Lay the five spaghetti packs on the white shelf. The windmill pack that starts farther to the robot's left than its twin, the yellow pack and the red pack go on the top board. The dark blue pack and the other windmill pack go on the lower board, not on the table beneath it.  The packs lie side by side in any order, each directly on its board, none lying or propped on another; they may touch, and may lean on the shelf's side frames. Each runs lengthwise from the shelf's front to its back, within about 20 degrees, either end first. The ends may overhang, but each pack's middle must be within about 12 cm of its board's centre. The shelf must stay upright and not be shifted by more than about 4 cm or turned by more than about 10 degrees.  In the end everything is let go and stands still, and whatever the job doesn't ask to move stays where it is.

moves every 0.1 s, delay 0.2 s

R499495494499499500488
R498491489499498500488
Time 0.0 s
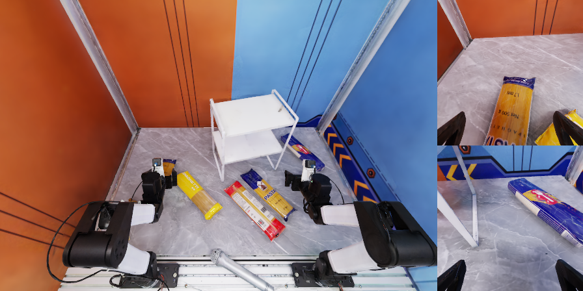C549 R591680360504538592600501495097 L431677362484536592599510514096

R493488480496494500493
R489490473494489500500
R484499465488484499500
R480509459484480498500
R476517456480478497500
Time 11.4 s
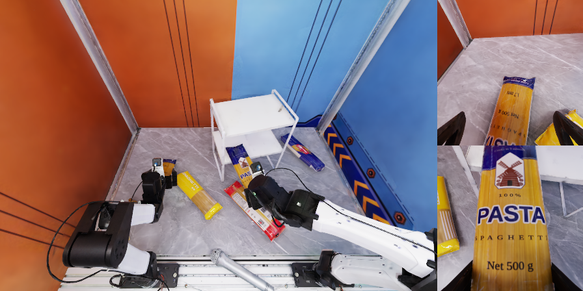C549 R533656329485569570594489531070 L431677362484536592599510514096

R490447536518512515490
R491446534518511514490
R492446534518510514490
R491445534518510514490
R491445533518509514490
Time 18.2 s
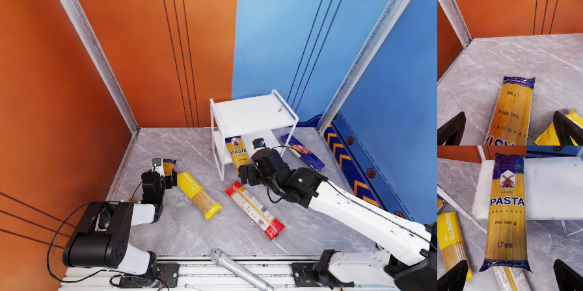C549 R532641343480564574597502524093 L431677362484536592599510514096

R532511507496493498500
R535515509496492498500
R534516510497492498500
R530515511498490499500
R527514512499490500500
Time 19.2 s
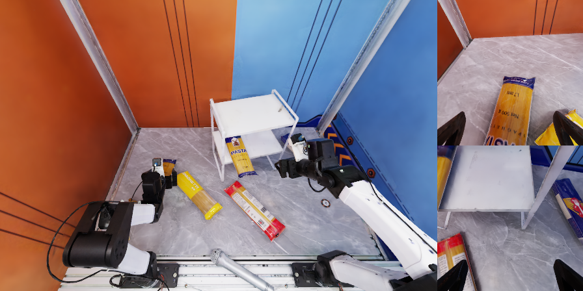C549 R568647351483569570597499525093 L431677362484536592599510514096

R524524519500489501500
R524524519500489501500
R524523520501489502500
R525523520501490502500
R525521521502490502500
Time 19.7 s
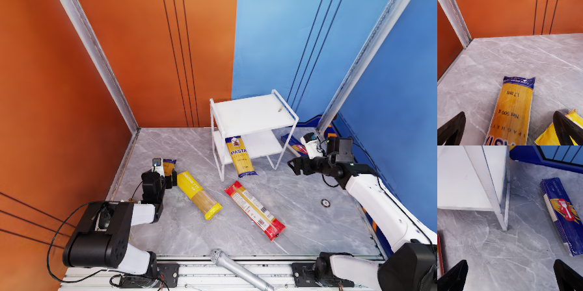C549 R585654358479569569596499530093 L431677362484536592599510514096

R525518522503490502500
R526515525504490502500
R527513526505490502500
R527514526505490502500
R527516524505490502500
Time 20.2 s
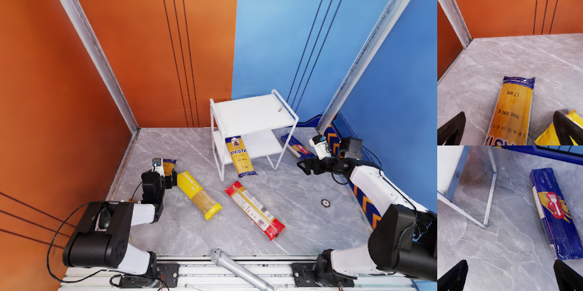C549 R599663364476571566594500534093 L431677362484536592599510514096

R527518524505491503500
R527519523505491503500
R527520523504491503500
R526521522504491503500
R523520520504491503500
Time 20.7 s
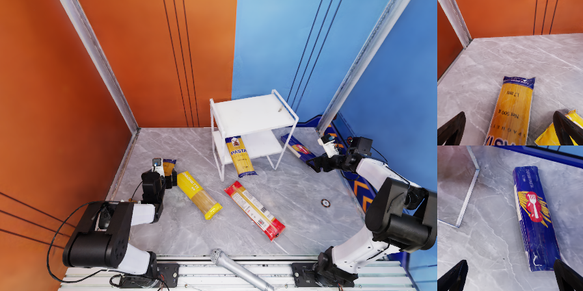C549 R614671372472569567592500539093 L431677362484536592599510514096

R518520516503492504500
R512517513503493504500
R507517510502494504500
R503517508501494505500
R501516508501495505500
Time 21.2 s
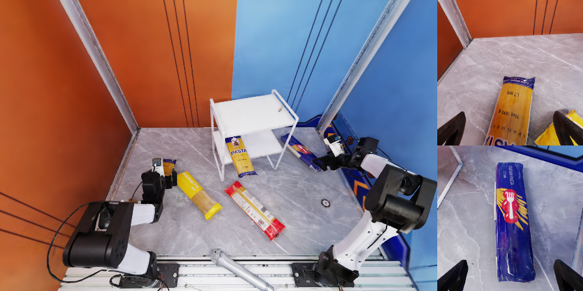C549 R624676379470567568590498543093 L431677362484536592599510514096

R501515507501496505500
R500514505501496505500
R499512505501496505500
R498513505501497505500
R497514505500497505500
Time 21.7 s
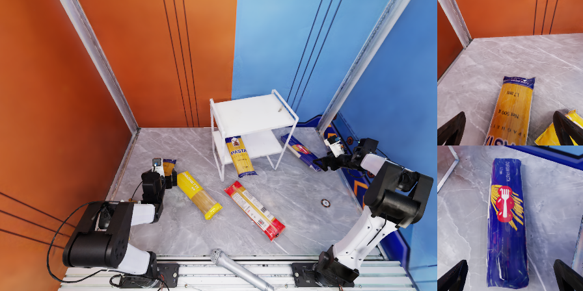C549 R627680381467566567589498546093 L431677362484536592599510514096

R496515505500497505500
R496513505500497504500
R496511503501498504500
R495508503501498504500
R495508503500498505500
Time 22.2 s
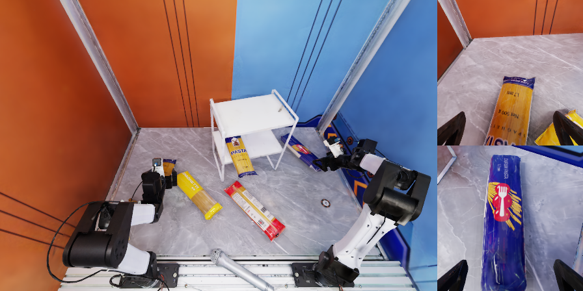C549 R628682382467566567589498546093 L431677362484536592599510514096

R494509501499498505500
R494510501499498505500
R495509500499498505500
R496505501500498503500
R498501501
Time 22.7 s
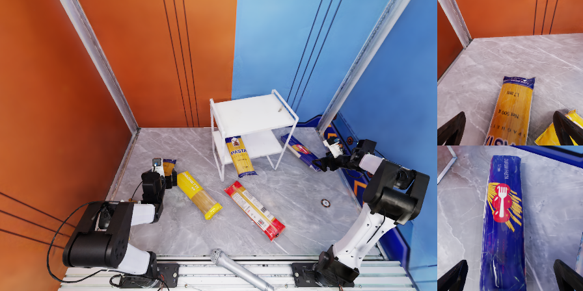C549 R627684382465566567588499547093 L431677362484536592599510514096

R499498501
R500498501
hold
hold
hold
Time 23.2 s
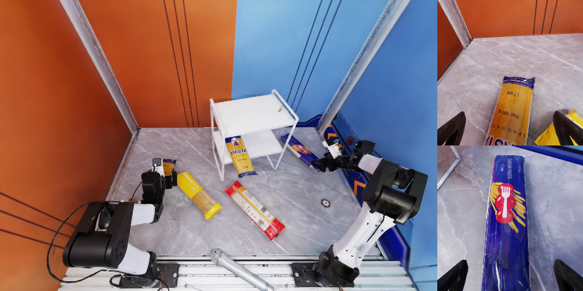C549 R627684382463564567588501548093 L431677362484536592599510514096

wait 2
R494508506502501501500
R489515512505501502500
R490516510504501503500
R487523508502501504500
R488521508502501503500
R489520508502501503500
R489518506502501503500
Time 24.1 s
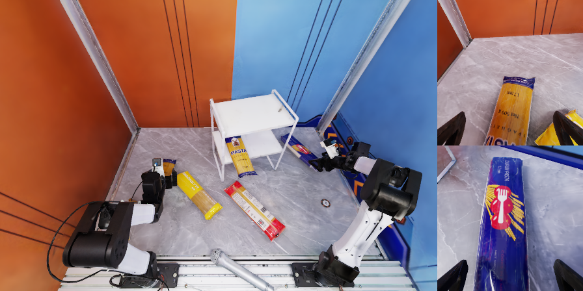C549 R626688386463561570588498548093 L431677362484536592599510514096

R492514503
R493512501
R494512501
R493515501
R492517500
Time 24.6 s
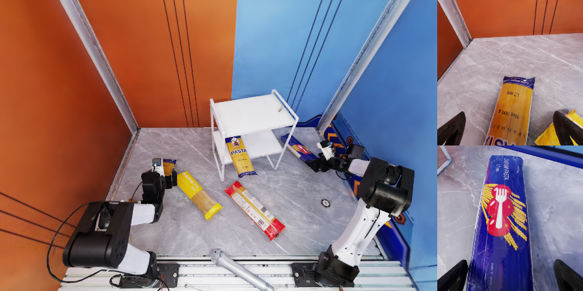C549 R624692389463558572588498547093 L431677362484536592599510514096

R493517500
R493515499
R494512498
R495510497
R495509496
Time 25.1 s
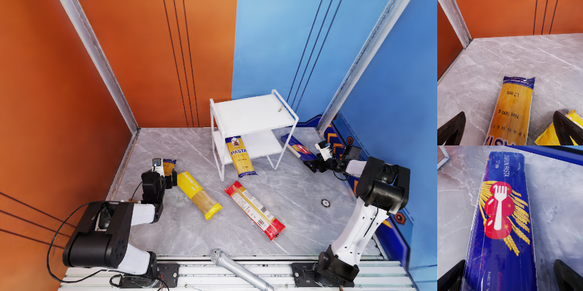C549 R623695390462557573588498548093 L431677362484536592599510514096

R495509496
R495509496
R496508496
R497506498
R500504499
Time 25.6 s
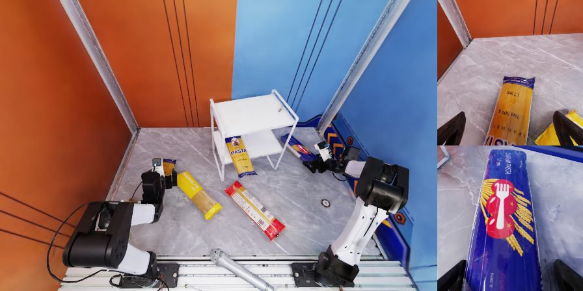C549 R623696390462557572588499547093 L431677362484536592599510514096

hold
hold
hold
hold
hold
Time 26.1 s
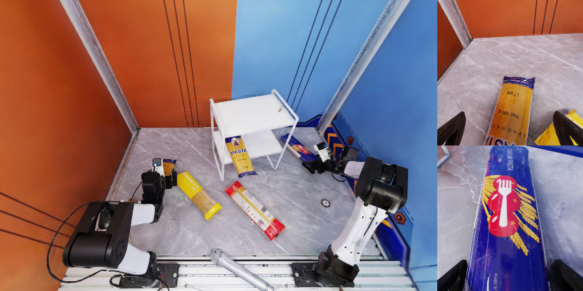C549 R622697389462558572588500547093 L431677362484536592599510514096

hold
R500500500500500500460
R500500500500500500460
R500500500500500500460
R500501499499500500460
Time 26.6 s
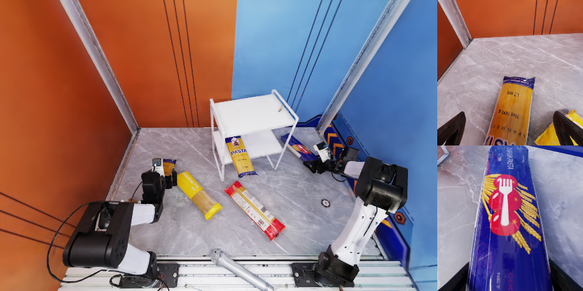C549 R622697389462558572588500547069 L431677362484536592599510514096

R500501499500500500460
R500501499500500500460
R500501499500500500460
hold
hold
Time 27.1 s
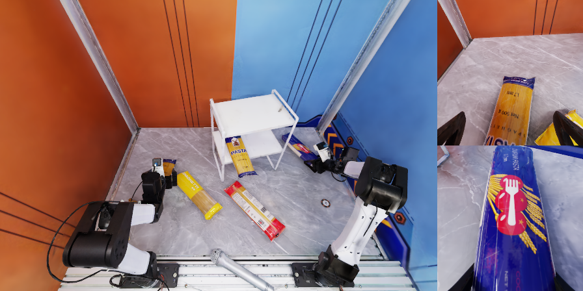C549 R622697389462558572588499547061 L431677362484536592599510514096

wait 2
R500490503503499500490
R500480507507497499490
R500467513513496498490
R500454518518495498490
R500443513518495498490
R500433507519495498490
R498427494518495498490
R496428498518495498490
R499429506519495497490
R501426502520495496490
R500427497519495496490
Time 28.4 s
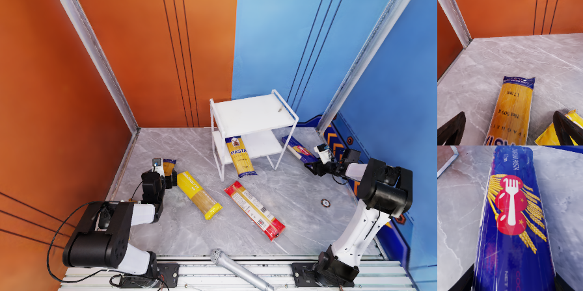C549 R620695384462559571589502546061 L431677362484536592599510514096

R498427484517496496490
R498427480516496495490
R497431476515497494490
R496436473514497494490
R495441472513498494490
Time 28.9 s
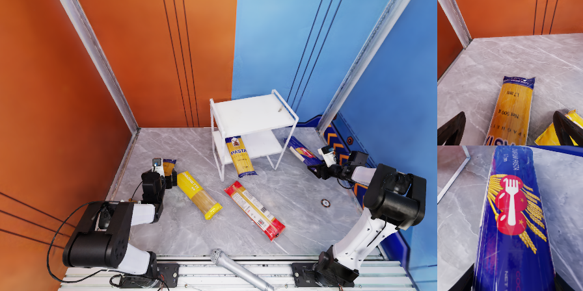C549 R619689376463560571589502545061 L431677362484536592599510514096

R495445472512498494490
R494448472512498494490
R494450472511498494490
R493452472511498494490
R492454471510498494490
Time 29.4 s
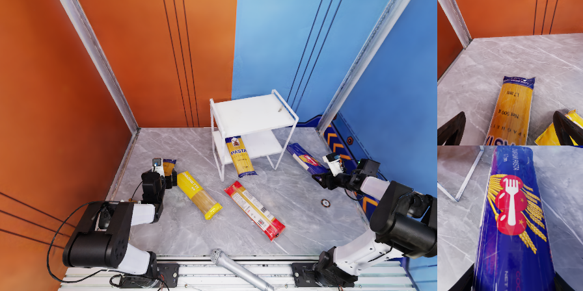C549 R616682357468565569591501542061 L431677362484536592599510514096

R490457470510497495490
R489459470510497495490
R486462471509497496490
R482464471509497496490
R480466472509497496490
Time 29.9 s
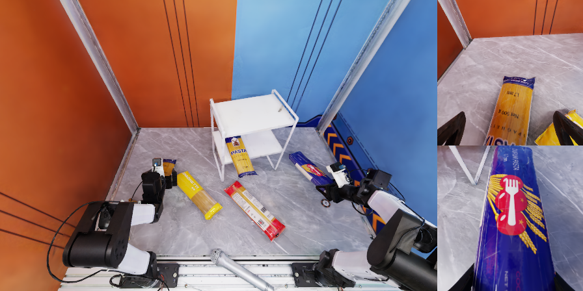C549 R613677340472569567592499539061 L431677362484536592599510514096

R475467474509496497490
R472468476509495497490
R470469479510494498490
R464468486511494498490
R457468492512492499490
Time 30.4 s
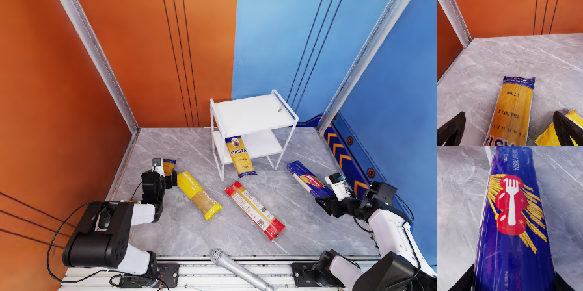C549 R605674325476572565593497538061 L431677362484536592599510514096

R456468497512492500490
R458465505514495502490
R460463513515498503490
R468463518516500504490
R471458528519503506490
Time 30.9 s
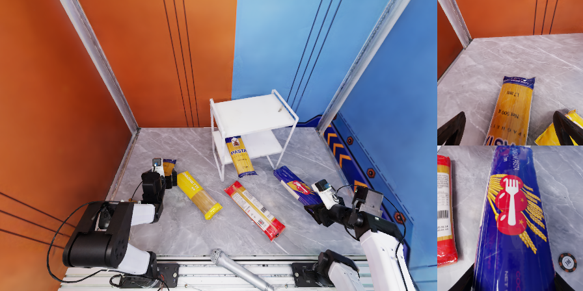C549 R588671318472573562588495547061 L431677362484536592599510514096

R474452539522506507490
R475447544525507506490
R473442551528508508490
R484444546527508508490
R483441551528510509490
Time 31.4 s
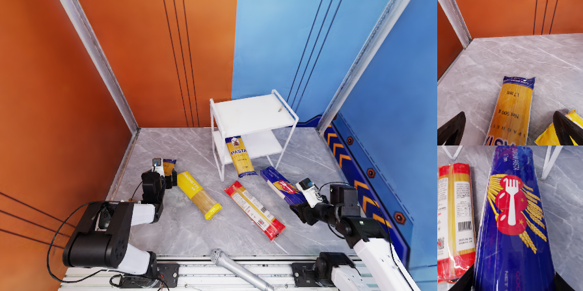C549 R575671320469573561588497548061 L431677362484536592599510514096

R488442544527508509490
R482438549529508509490
R485437542528505509490
R488437538528504509490
R493436533527503509490
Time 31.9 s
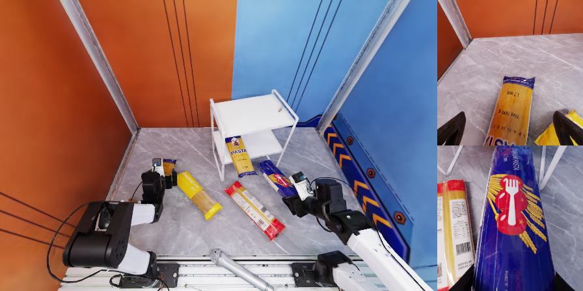C549 R570671327473571565591497541061 L431677362484536592599510514096

R485432543529505510490
R484433541529503509490
R485433539528502509490
R490430535529502509490
R491429534529502509490
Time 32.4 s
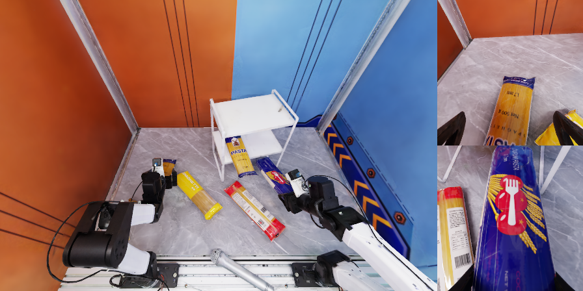C549 R568672330475571566593497538061 L431677362484536592599510514096

R491430532528501509490
R490431531528500509490
R490433529527500508490
R482435538527502509490
R478446542523504509490
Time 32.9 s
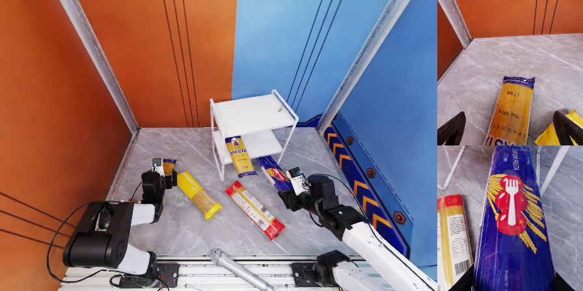C549 R568668332475567570593497536061 L431677362484536592599510514096

R475448548523505510490
R477446551524506510490
R481444549525506510490
R486443543526505510490
R488441542526505510490
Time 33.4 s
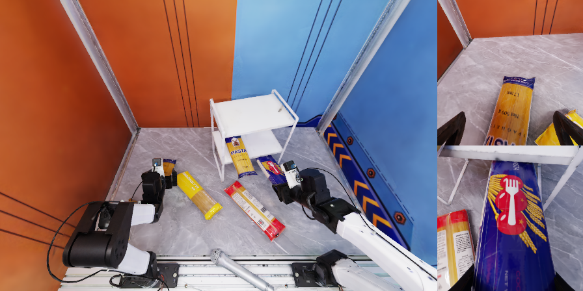C549 R562666338476565572594498533061 L431677362484536592599510514096

R489441539526504510490
R489440541526504510490
R489439541527503510490
R490439539527503509490
R489438539527503509490
